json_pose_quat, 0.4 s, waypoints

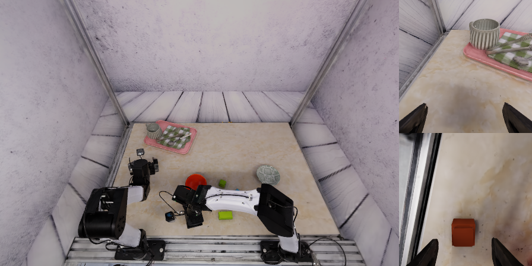R 121 103 49, -6 25 -97, 96 27 1, 59. L 386 351 97, 87 26 -42, 25 -96 -8, 88. Camera -95 51 895, 65 1 -76, 1 -100 0
{"right": {"position": [0.121, 0.103, 0.049], "rotation": [0.101, -0.598, -0.791, -0.080], "gripper": 0.059}, "left": {"position": [0.386, 0.351, 0.097], "rotation": [0.103, -0.839, -0.085, -0.528], "gripper": 0.088}}

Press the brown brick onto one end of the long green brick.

{"right": {"position": [0.120, 0.105, 0.027], "rotation": [0.105, -0.597, -0.791, -0.083], "gripper": 0.060}}
